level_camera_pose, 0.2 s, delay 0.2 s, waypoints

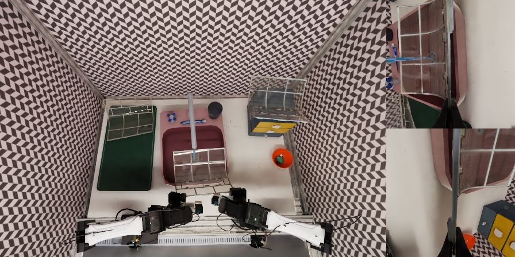R 185 981 52, -6 84 54, -4 -54 84, 1. L -47 959 29, 34 79 51, 2 53 -85, 1. Camera 1150, 0 94 35, 100 0 0
R546745263494584554496446584001 L488740257534579551502553415001

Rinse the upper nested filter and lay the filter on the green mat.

R535744264491583555494444583000 L477738256533578553506555417000
